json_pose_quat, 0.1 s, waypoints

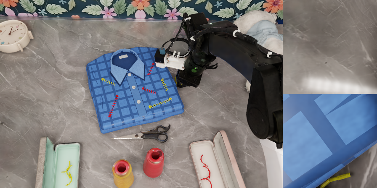R 469 -138 14, 8 23 -97, 94 -34 0, 17. L 159 333 135, 38 6 -92, 15 -99 -1, 14. Camera 1 -3 702, 52 -1 -85, 0 -100 1
{"right": {"position": [0.469, -0.138, 0.014], "rotation": [0.072, -0.812, -0.571, -0.100], "gripper": 0.017}, "left": {"position": [0.159, 0.333, 0.135], "rotation": [0.018, -0.978, -0.071, -0.195], "gripper": 0.014}}

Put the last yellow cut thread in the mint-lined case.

{"right": {"position": [0.468, -0.137, 0.008], "rotation": [0.067, -0.811, -0.573, -0.094], "gripper": 0.004}, "left": {"rotation": [0.019, -0.978, -0.070, -0.194]}}
